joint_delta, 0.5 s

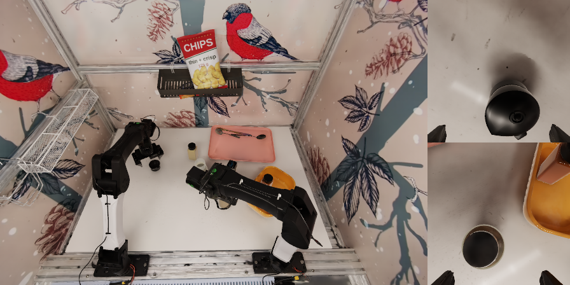R joints 58 94 82 -79 31 84, 229 -110 164, 40 -30 -87, -48 -87 8, 70. L joints -5 131 117 -74 -4 -37, 449 269 69, 2 9 -100, 51 -86 -7, 86. Camera -124 -55 883, 65 0 -76, -2 -100 -1

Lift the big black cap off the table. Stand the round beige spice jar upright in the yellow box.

R500500500500500500501 L506533566455548511501
